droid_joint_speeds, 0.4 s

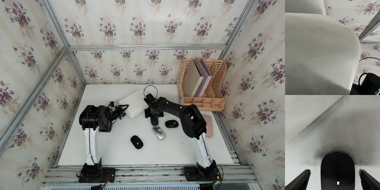R joints 36 128 95 -45 8 32, 393 -42 26, 25 2 -97, 7 -100 0, 84. L joints -3 132 45 78 47 -83, 445 156 58, 63 -77 -10, 6 -8 99, 40. Camera -127 49 895, 64 -1 -77, -1 -100 0

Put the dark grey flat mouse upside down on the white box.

[0.00, -0.01, -0.01, 0.01, 0.00, 0.00, 0.10, 0.00, 0.00, 0.00, 0.00, 0.00, 0.00, 0.65]
